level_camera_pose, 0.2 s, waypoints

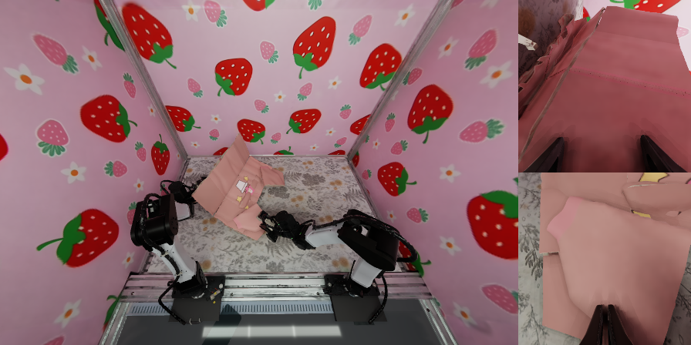R 14 766 288, -71 60 37, 47 1 88, 7. L -206 643 455, 83 4 56, -21 -90 37, 73. Camera 799, 0 77 64, 100 0 0
R504691322429560537547501588007 L448661364583504556479410537073

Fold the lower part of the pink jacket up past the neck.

R506695321433565535548501588005 L448660364583503555479409537086
